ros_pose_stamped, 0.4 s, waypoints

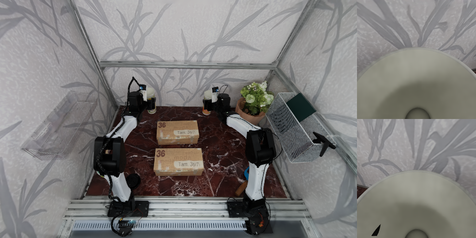R 598 -155 220, 91 25 -32, 26 -97 0, 77. L 560 242 265, 93 -20 -30, -21 -98 2, 78. Camera -139 61 879, 65 -1 -76, 0 -100 1
right_pose: {position: {x: 0.5984, y: -0.1554, z: 0.2202}, orientation: {x: -0.806, y: -0.106, z: -0.578, w: 0.078}}
right_gripper: {position: 0.0774}
left_pose: {position: {x: 0.5597, y: 0.2420, z: 0.2647}, orientation: {x: 0.803, y: -0.078, z: 0.587, w: 0.068}}
left_gripper: {position: 0.0776}

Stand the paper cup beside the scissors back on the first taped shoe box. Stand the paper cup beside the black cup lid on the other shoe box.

right_pose: {position: {x: 0.5246, y: -0.0657, z: 0.2707}, orientation: {x: -0.793, y: -0.186, z: -0.566, w: 0.130}}
right_gripper: {position: 0.0752}
left_pose: {position: {x: 0.4157, y: 0.1655, z: 0.2739}, orientation: {x: 0.791, y: -0.192, z: 0.564, w: 0.138}}
left_gripper: {position: 0.0766}
